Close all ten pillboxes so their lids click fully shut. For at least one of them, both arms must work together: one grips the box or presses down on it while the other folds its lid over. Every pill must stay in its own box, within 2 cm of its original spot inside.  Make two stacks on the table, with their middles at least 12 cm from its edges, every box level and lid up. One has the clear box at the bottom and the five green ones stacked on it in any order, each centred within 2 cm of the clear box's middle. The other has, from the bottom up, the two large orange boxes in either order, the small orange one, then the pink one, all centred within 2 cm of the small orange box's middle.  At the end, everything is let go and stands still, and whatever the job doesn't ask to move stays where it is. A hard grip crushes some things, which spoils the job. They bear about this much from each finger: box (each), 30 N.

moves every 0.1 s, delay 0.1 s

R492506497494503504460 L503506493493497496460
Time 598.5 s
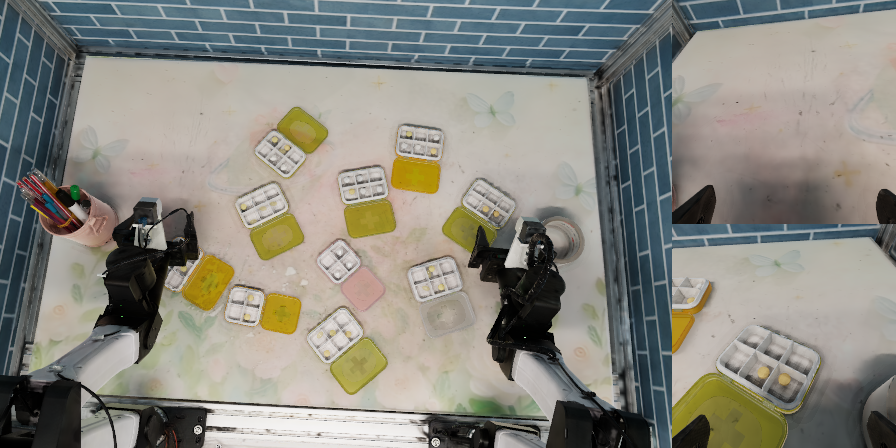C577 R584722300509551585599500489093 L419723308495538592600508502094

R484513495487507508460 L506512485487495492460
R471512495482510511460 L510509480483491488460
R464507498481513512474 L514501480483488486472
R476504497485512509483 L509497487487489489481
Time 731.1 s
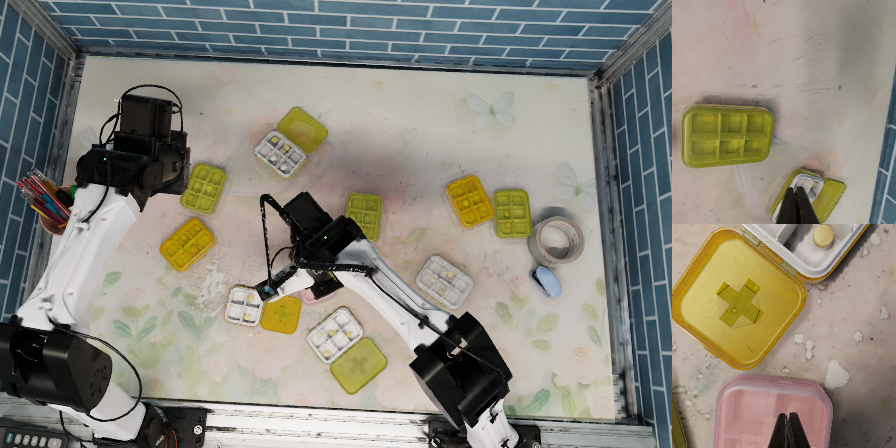C577 R483730280475596487453500588001 L431704331488590542508459591007

R505471494499507498525 L500500500497559531514
R502463496502511499525 L500500500496568536500
R501457491507517502513 L512501508501558531500
R503453483510522505500 L523502516505545524500
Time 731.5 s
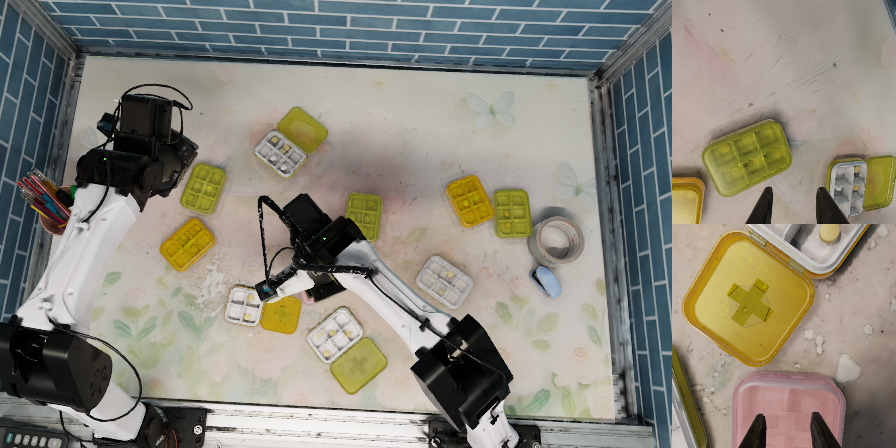C577 R485727277478597487461503592026 L431704330488588546566472570026

R508459473510524506500 L536506519508534517500
R507466473509525508500 L542510519508528513500
R504474479508523508500 L539510517508522510500
R505479480506522508500 L537509517508520509500
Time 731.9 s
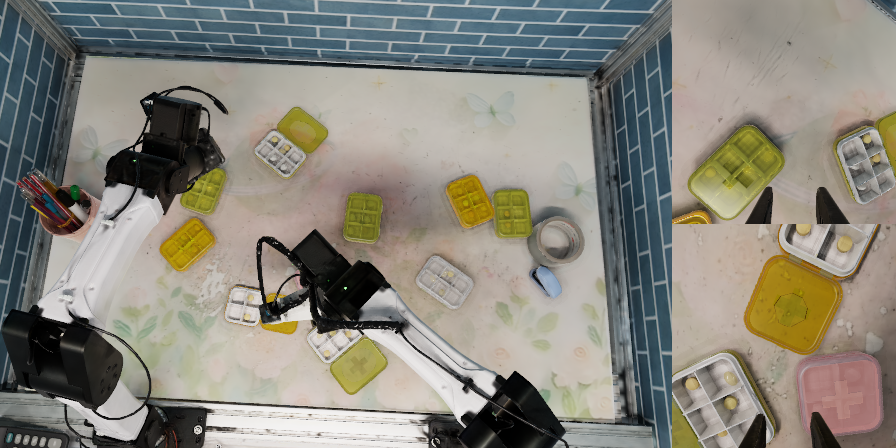C577 R491719264475597497480498598026 L443708333492584554587480544026

R504481480506522509500 L537509517508518508500
R506481479506520510500 L536508517508517507500
R505482478506520512500 L540508517509518507500
R504484479505520513500 L541506519510518507500
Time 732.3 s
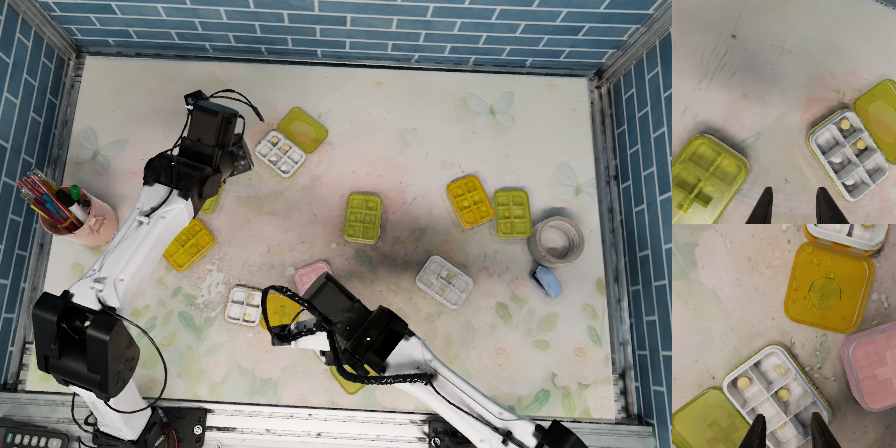C577 R495719255472596503496496600026 L453713335496582557594484530026

R503486481505520513500 L540503520510518507500
R501489482504520514500 L542502521511518506500
R501492483503520515500 L543499523512518506500
R501493484503519515500 L542497523512517505500
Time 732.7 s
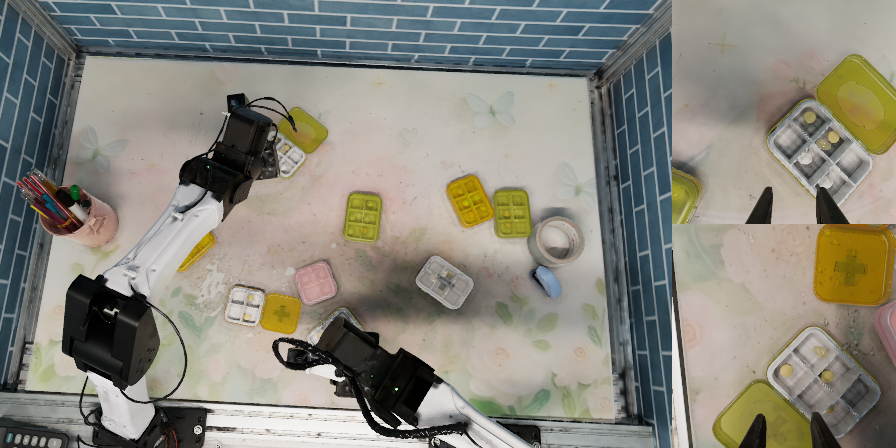C577 R500720244467594509513495599026 L465719338501579561599490512026

R500495485502517515500 L543496523513517505500
R498494488502515515500 L540496522512516505500
R497494491502514514500 L536496520511515505500
R496492495502512513500 L531494518510512504500
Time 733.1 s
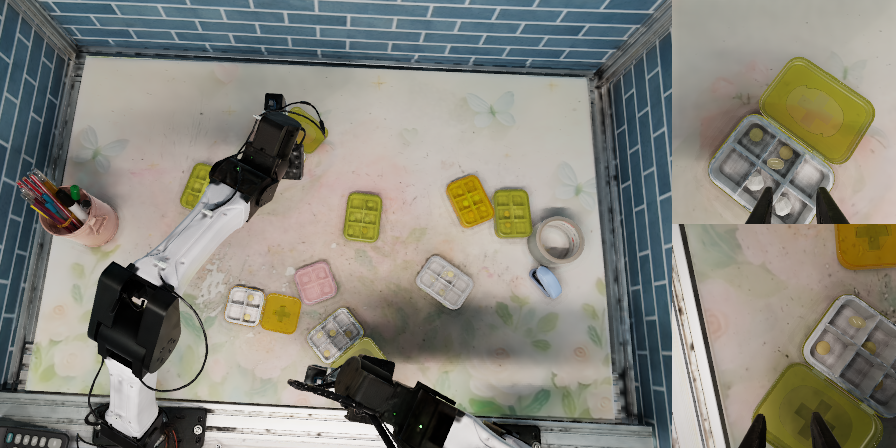C577 R504724235461591513526498597026 L476723341507576565600495495026

R495491497503508511500 L525493515509509502500
R495491499503505509500 L520492513508507501500
R495491499503503508500 L517491512507505500500
R495491500503502507500 L515491512506504500500
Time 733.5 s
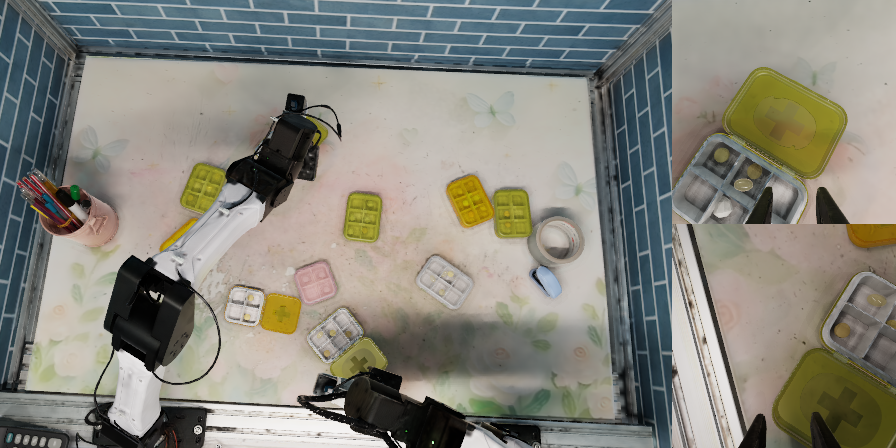C577 R506726231458590514532500595026 L482725343510574567599499487026

R495490501504501507500 L514491511506504499500
R495490501504500506500 L514492510505504499500
R495490500504500506500 L514493509505504499500
R494491500503500506500 L515493509505504499500
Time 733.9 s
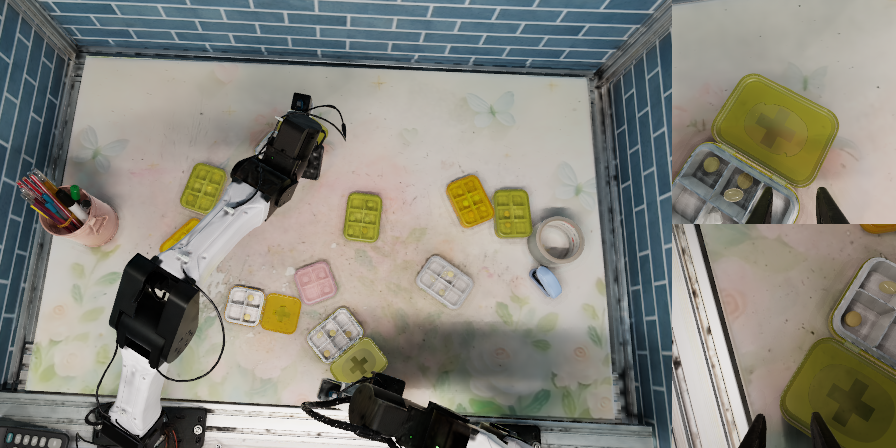C577 R507728229458590513531501595026 L484726344511573568599500485026

R493490502503501506500 L513492508505503499500
R492488505503501506500 L511490508505503499500
R491487506504501507500 L509489508505502498500
R491486506504501507500 L508488509505502498500
